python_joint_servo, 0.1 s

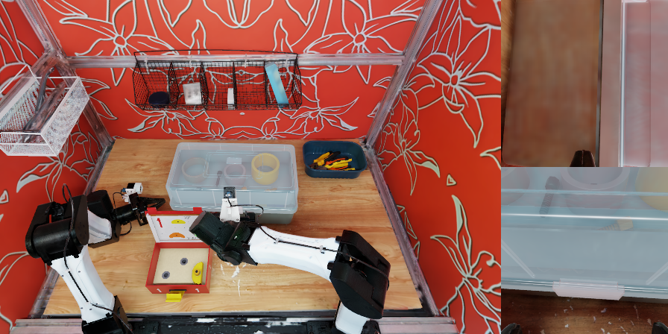R joints 65 97 70 -28 46 48, 288 7 159, 82 3 -57, 3 -100 -2, 83. L joints 18 115 40 52 78 -67, 383 255 87, 47 -88 -9, 4 -8 100, 0. Camera -132 -56 877, 64 1 -76, 0 -100 -1
right.servo_j([1.129, 1.696, 1.218, -0.482, 0.806, 0.832])
right.gripper.move(0.083)
left.servo_j([0.314, 2.010, 0.690, 0.912, 1.368, -1.169])
left.gripper.move(0.000)

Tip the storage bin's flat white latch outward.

right.servo_j([1.125, 1.714, 1.214, -0.476, 0.802, 0.814])
right.gripper.move(0.084)
